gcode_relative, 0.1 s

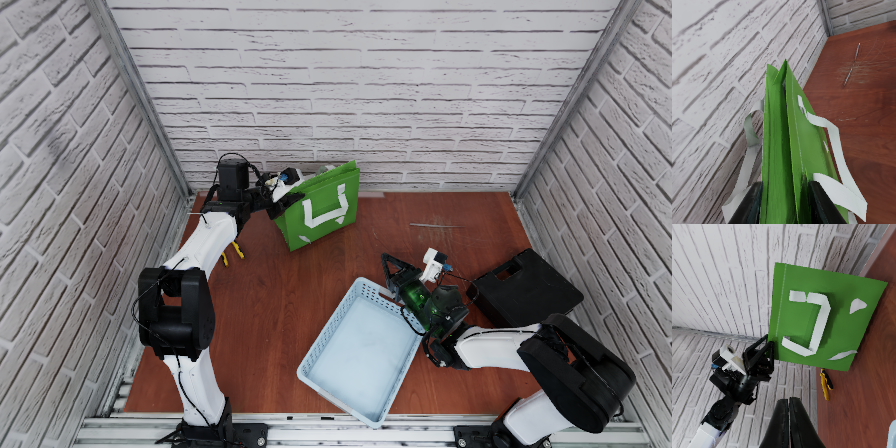R 347 -60 200, 85 53 6, 12 -9 -99, 0. L 526 161 245, 60 -72 -35, -78 -43 -45, 30. Camera -103 59 886, 63 0 -78, 1 -100 1

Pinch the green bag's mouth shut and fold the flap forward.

T2 G91 G1 X-15.1 Y-7.5 Z-2.9 A1.0 B-1.4 C0.9 S20.1
